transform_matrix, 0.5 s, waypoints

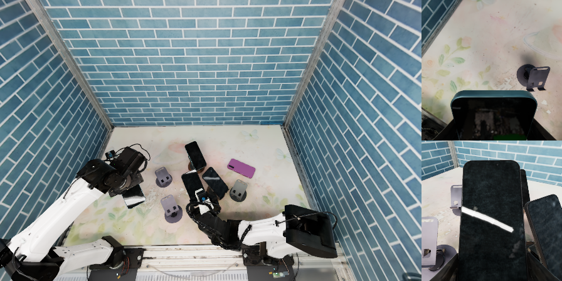R 196 -30 122, 86 42 -30, 45 -89 3, 71. L 227 250 231, 44 27 -86, 52 -86 -1, 71. Camera -124 -76 884, 65 -1 -76, -2 -100 -1
right matrix: 0.255 0.450 0.856 0.196 0.159 -0.893 0.421 -0.030 0.954 0.029 -0.299 0.122; gripper: 0.071
left matrix: 0.737 0.516 0.437 0.227 0.441 -0.856 0.269 0.250 0.513 -0.006 -0.858 0.231; gripper: 0.071

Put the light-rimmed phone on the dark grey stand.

right matrix: 0.256 0.450 0.856 0.189 0.155 -0.893 0.423 0.010 0.954 0.024 -0.298 0.134; gripper: 0.061
left matrix: 0.733 0.518 0.441 0.229 0.439 -0.855 0.275 0.250 0.520 -0.008 -0.854 0.232; gripper: 0.061
